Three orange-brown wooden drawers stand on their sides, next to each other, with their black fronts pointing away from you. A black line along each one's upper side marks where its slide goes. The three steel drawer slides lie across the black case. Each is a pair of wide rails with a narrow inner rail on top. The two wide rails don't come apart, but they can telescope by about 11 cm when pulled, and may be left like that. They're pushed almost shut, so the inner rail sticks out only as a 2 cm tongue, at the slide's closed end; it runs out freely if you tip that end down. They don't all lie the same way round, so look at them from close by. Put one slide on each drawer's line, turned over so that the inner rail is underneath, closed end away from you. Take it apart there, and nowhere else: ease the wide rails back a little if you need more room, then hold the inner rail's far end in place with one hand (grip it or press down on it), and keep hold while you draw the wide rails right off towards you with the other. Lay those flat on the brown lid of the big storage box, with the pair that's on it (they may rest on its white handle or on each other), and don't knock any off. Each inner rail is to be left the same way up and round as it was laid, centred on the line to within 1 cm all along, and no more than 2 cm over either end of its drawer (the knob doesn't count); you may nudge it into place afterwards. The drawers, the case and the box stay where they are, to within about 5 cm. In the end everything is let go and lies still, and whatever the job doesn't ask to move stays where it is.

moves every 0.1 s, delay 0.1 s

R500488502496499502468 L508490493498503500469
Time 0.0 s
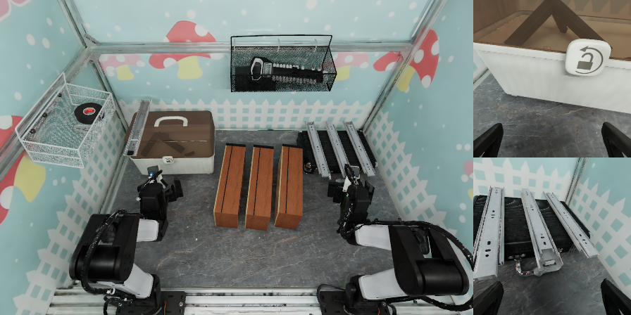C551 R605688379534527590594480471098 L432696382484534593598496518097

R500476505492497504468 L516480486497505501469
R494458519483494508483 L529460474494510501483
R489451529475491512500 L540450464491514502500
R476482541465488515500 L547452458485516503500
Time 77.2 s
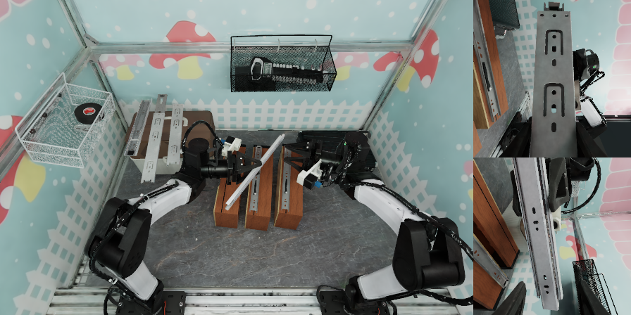C551 R540646376406510532496402520041 L519652365599508511509401488040

R495530543454526499469 L470518516523482541490
R486538545452526499478 L468528515519481545490
R482541545451527498500 L467532514516481547490
R473542546452527498500 L466529512515481548490
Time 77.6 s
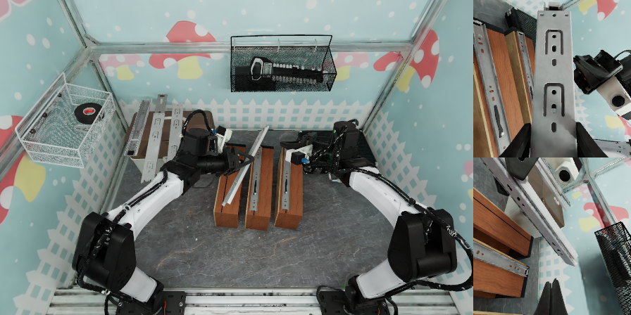C551 R536650388415525545505417556000 L511656372586537535548417472040

R467542546452528498500 L465521511515482548490
R462544546452528498500 L463515513515482548490
R460547545452529497500 L462511516514481548490
R462548539456526497500 L461519518511480547490
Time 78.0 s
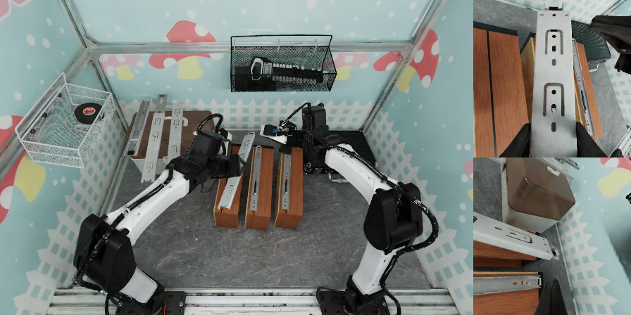C551 R523656404425545549521447582000 L504664375554565554583451474040

R464550531460523496500 L461531519507480547490
R470549519469518496500 L467544514502484536490
R474546511476513496500 L473548509498489526490
R478543503483508496500 L480541504498493515490
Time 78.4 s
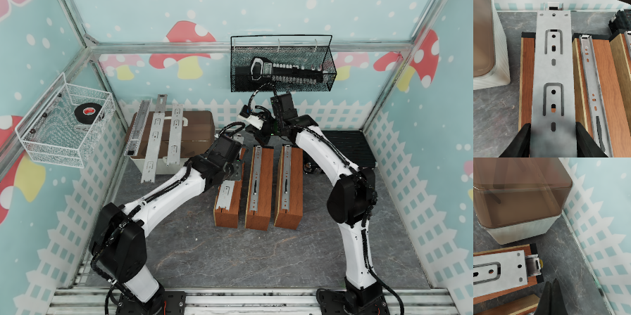C551 R508665416436561545539475589000 L496677380516576563599491486040

R478536503489505497500 L487537502498495509490
R478533504493503497500 L492527502499497505490
R477531505495502498500 L495518504500498503490
R479528505496501498500 L496508504501498502490
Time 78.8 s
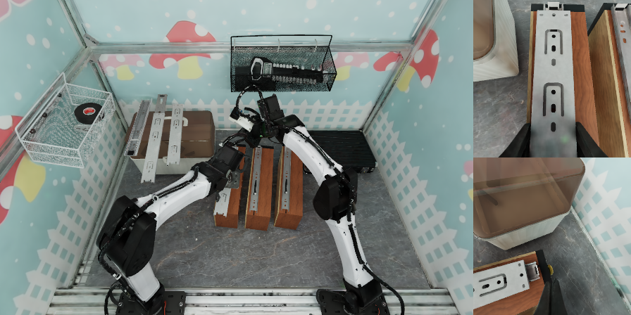C551 R501670418438565544542480589000 L493687379511579560599496487040

R483527504496501498500 L497504503501498502490
R489523503497501498500 L496503501500498503490
R494520501497500498500 L495505500499498503490
R496518500497500498500 L494505499499498504490
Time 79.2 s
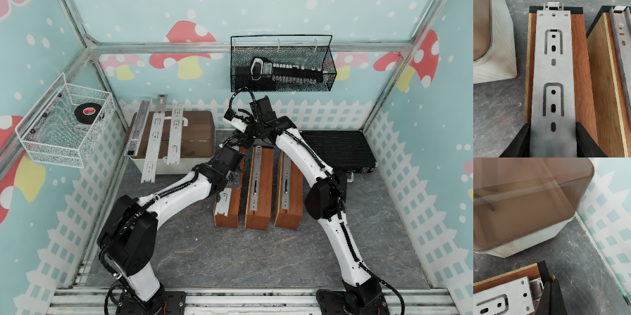C551 R498672419438565544543481588000 L494686380511578562599496487040

R496518500497500498500 L494505499499498504490
R496517501498500498500 L495505499499498503490
R496518501498500498500 L495504499499498503490
R496518500498500498500 L496503499
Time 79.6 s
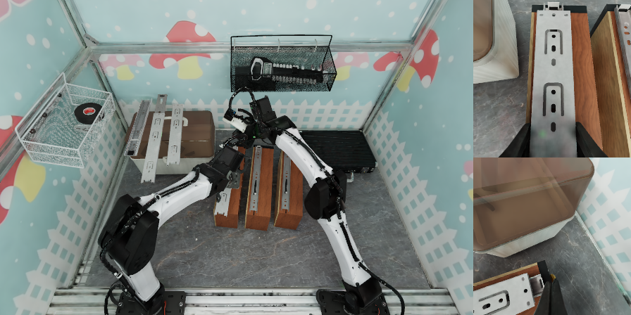C551 R498674419439566543543482588000 L493687380509578562599498488040

R497511500 L497502498
R498504500 L498500499
L500500499
L500499500
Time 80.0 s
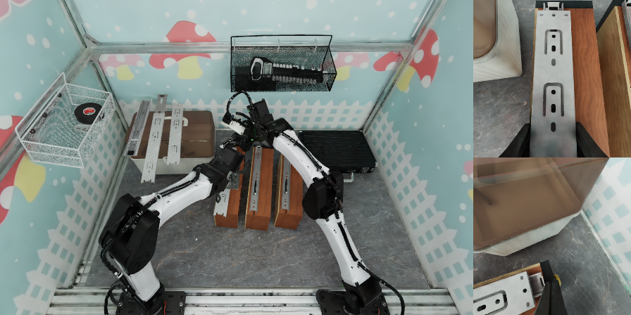C551 R497677419439567542542482589000 L492688380507579561599499489040

hold
hold
L501498500
L501498500
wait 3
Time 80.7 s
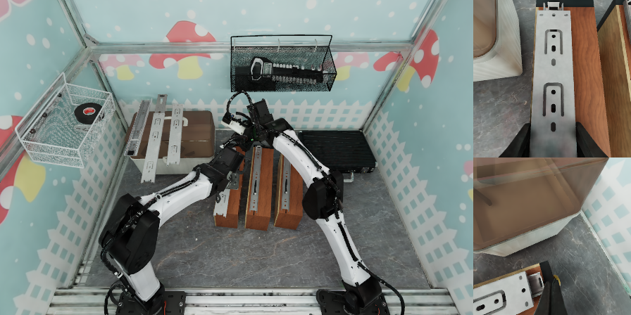C551 R497677419439567543542482589000 L492688380507579561599499489040

hold
hold
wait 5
R499501499
R497504498
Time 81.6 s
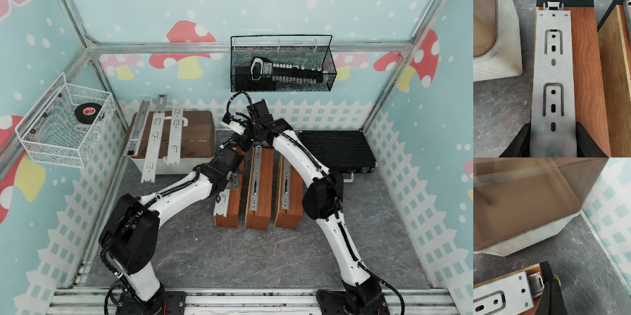C551 R497677419439567542542482589000 L492688380507579561599499489040

R494507496
R491505495
R491500496503499502500
R493502496
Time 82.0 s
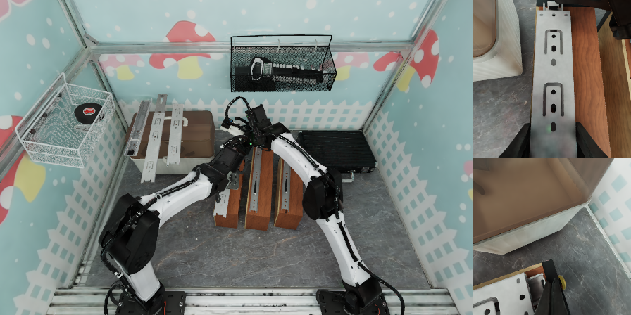C551 R496683419440568542543483589000 L492688380507579561599499490040

R496505496
R498508496
R499508495
R500508494497500498500
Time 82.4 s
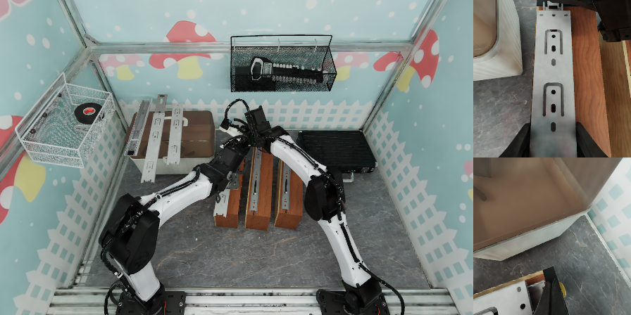C551 R494683419438565544543481588000 L492688380507579561599499490040

R501509493496500497500
R502508493496500497500
R504515490494500495500
R506523487491501494500
R511537482487501490500
R516551476482502487500
R518558473480502485500
R520563471478502484500
R520562471478502484500
R520562471478502484500
